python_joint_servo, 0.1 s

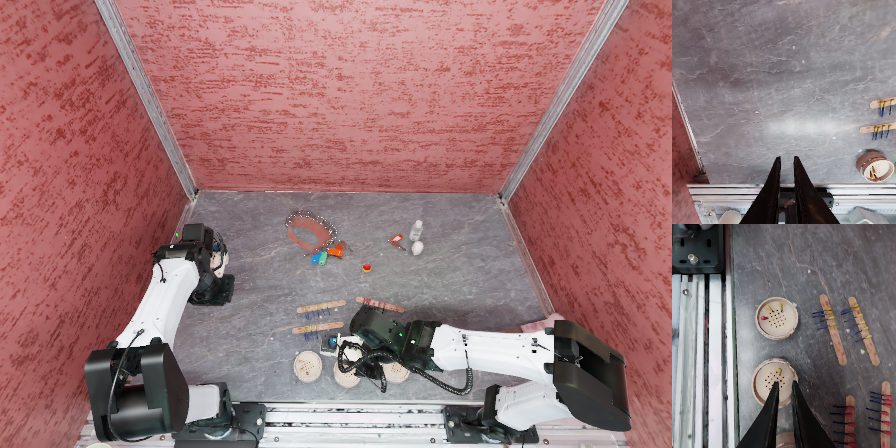R joints 66 83 44 -16 -7 -18, 122 22 81, 11 55 -83, 99 -8 8, 13. L joints 8 77 59 -64 2 7, 245 333 130, 15 0 -99, 1 -100 1, 13. Camera -124 56 882, 63 -1 -77, 1 -100 1
right.servo_j([1.151, 1.446, 0.759, -0.288, -0.130, -0.317])
right.gripper.move(0.013)
left.servo_j([0.136, 1.339, 1.030, -1.114, 0.028, 0.119])
left.gripper.move(0.013)

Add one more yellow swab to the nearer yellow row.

right.servo_j([1.159, 1.471, 0.728, -0.201, -0.143, -0.327])
right.gripper.move(0.014)
left.servo_j([0.144, 1.314, 1.015, -1.065, 0.029, 0.142])
left.gripper.move(0.014)
